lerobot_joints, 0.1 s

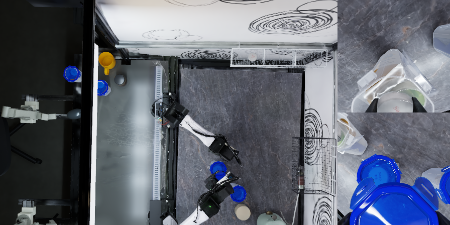R joints 42 90 92 -67 -1 -5, 267 -58 237, 29 30 -91, 73 -68 1, 86. L joints -35 92 76 -65 -3 -13, 264 124 143, 14 -5 -99, -38 -92 -1, 39. Camera 23 256 2016, -1 2 -100, 100 2 -1
{"right_j1.pos": 42.3, "right_j2.pos": 89.9, "right_j3.pos": 91.6, "right_j4.pos": -67.5, "right_j5.pos": -1.3, "right_j6.pos": -4.7, "right_grip.pos": 90, "left_j1.pos": -35.4, "left_j2.pos": 91.8, "left_j3.pos": 76.2, "left_j4.pos": -65.3, "left_j5.pos": -3.2, "left_j6.pos": -13.2, "left_grip.pos": 41}

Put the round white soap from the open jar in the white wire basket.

{"right_j1.pos": 42.3, "right_j2.pos": 89.9, "right_j3.pos": 91.6, "right_j4.pos": -67.5, "right_j5.pos": -1.3, "right_j6.pos": -4.7, "right_grip.pos": 84, "left_j1.pos": -35.4, "left_j2.pos": 90.2, "left_j3.pos": 76.2, "left_j4.pos": -65.3, "left_j5.pos": -3.1, "left_j6.pos": -13.1, "left_grip.pos": 35}
